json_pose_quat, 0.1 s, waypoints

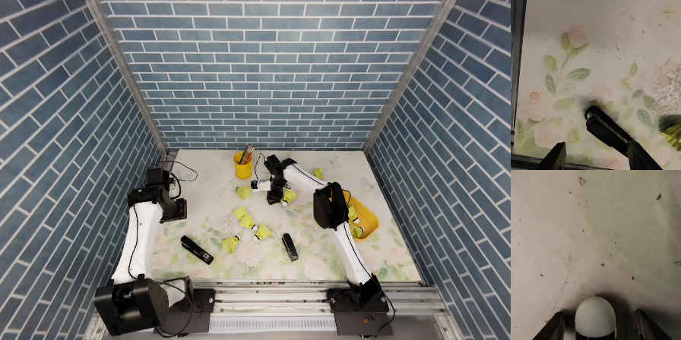R 431 -19 14, 1 20 -98, 99 -11 -1, 57. L 247 348 189, 30 5 -95, 17 -99 0, 52. Camera -122 62 883, 64 0 -77, 0 -100 0
{"right": {"position": [0.431, -0.019, 0.014], "rotation": [0.070, -0.743, -0.662, -0.072], "gripper": 0.057}, "left": {"position": [0.247, 0.348, 0.189], "rotation": [0.012, -0.985, -0.082, -0.151], "gripper": 0.052}}

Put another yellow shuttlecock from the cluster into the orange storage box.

{"right": {"position": [0.432, -0.022, 0.036], "rotation": [0.072, -0.740, -0.665, -0.075], "gripper": 0.000}, "left": {"rotation": [0.015, -0.985, -0.085, -0.150], "gripper": 0.053}}
